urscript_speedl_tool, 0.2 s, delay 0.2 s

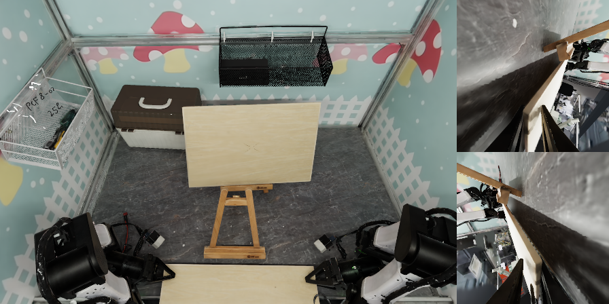R 247 839 205, -89 44 -8, 45 90 -1, 24. L -173 840 215, 84 53 -7, 53 -85 -1, 26. Camera 880, 0 77 64, 100 0 0

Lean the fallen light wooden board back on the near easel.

speedl(in_tool([0.000, 0.000, 0.000, 0.00, 0.01, 0.00]), a=5) # right
rq_move(191) # right
speedl(in_tool([0.000, -0.001, -0.002, -0.02, 0.01, 0.00]), a=5) # left
rq_move(187) # left
